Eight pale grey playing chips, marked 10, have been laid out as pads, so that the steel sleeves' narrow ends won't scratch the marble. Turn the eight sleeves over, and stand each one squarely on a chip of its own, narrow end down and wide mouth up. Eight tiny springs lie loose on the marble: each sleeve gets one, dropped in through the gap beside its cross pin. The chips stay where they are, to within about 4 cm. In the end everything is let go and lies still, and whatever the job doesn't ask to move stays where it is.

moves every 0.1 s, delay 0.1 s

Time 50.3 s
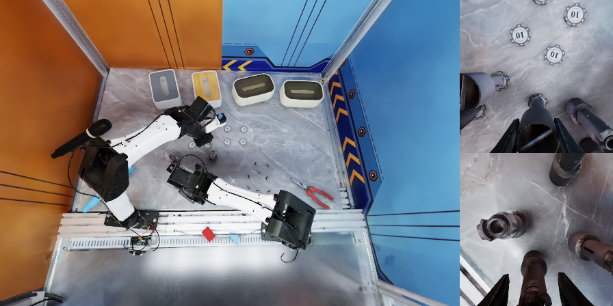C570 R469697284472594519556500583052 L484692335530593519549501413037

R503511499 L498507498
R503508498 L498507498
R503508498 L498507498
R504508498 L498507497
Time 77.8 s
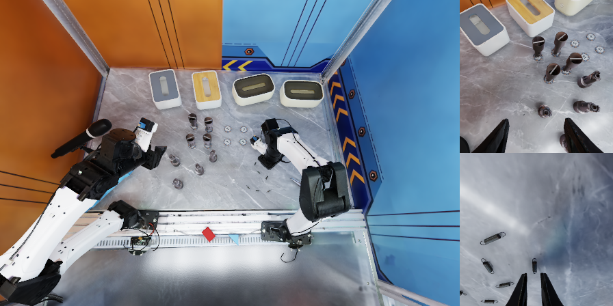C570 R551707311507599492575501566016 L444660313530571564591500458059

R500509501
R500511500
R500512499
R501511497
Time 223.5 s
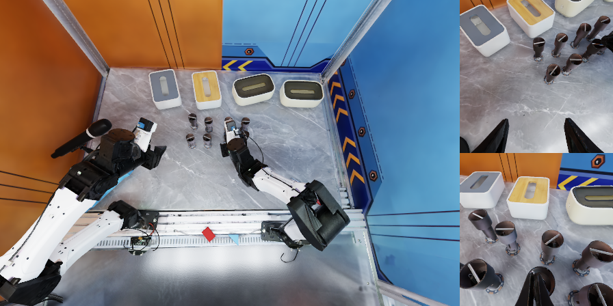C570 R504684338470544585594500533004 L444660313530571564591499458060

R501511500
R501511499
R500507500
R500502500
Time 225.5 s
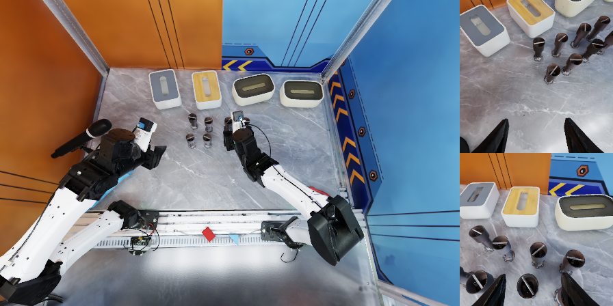C570 R508669340475548584596503528059 L444660313530571564591499458060

R528515483472512491500
R526520484476510492500
R519518487483507493500
R514513491489505495500
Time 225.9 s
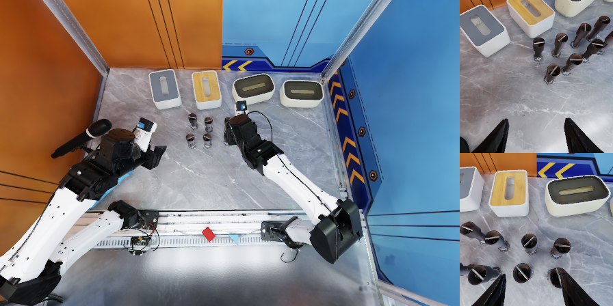C570 R513667338485565574598502518059 L444660313530571564591499458060

R510507495494503497500
R507502499497502498500
R506500500
R505499501
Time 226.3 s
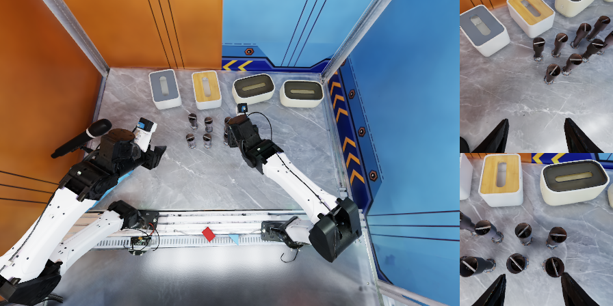C570 R515670336488570570599501516059 L444660313530571564591499458060

R504498501
R503498501
hold
hold
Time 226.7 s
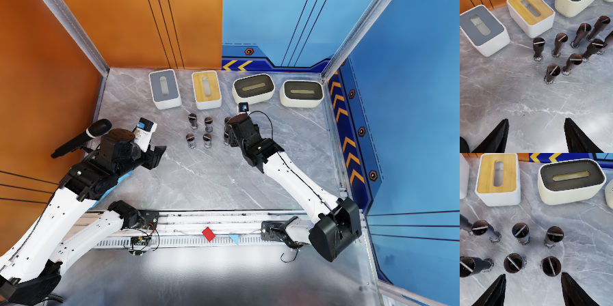C570 R516669336490571570599500515059 L444660313530571564591499458060

hold
hold
hold
hold
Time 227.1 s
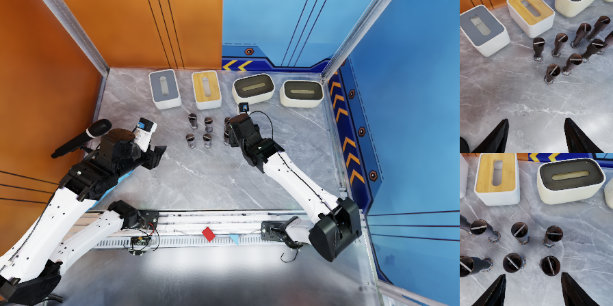C570 R516669336490571570599500514059 L444660313530571564591499458060

hold
hold
hold
hold
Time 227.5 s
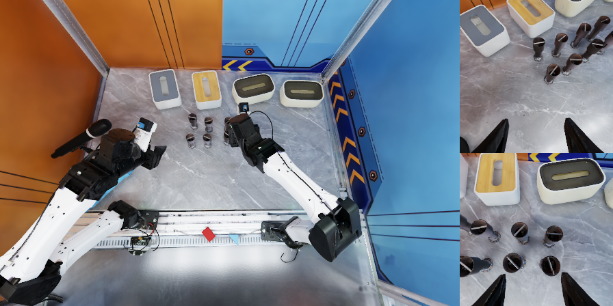C570 R516669336490571570599500514059 L444660313530571564591499458060

hold
hold
hold
hold
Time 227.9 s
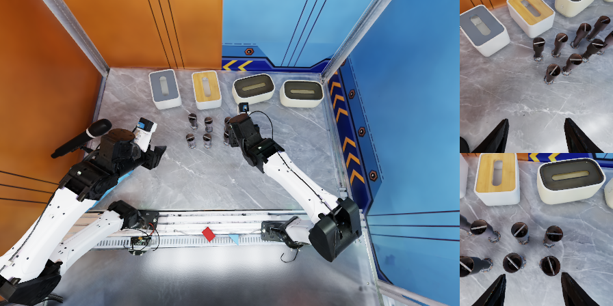C570 R516669336490571570599500514059 L444660313530571564591499458060

done
